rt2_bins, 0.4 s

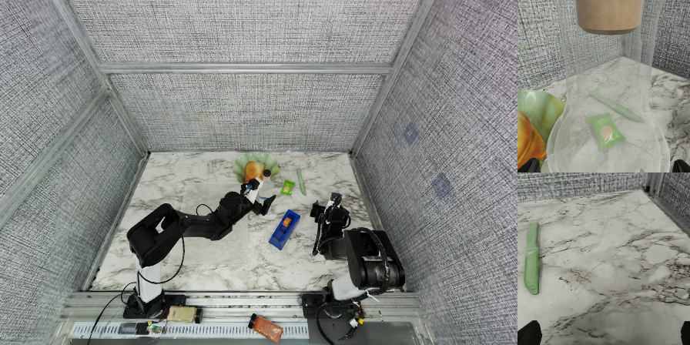R 359 -350 75, 91 -25 -35, -26 -97 1, 94. L 380 -77 153, 70 -70 -12, -71 -71 0, 87. Camera -125 -50 885, 64 0 -77, 0 -100 0

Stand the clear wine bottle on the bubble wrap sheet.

0 128 128 128 128 128 128 0 130 126 127 128 128 128 18
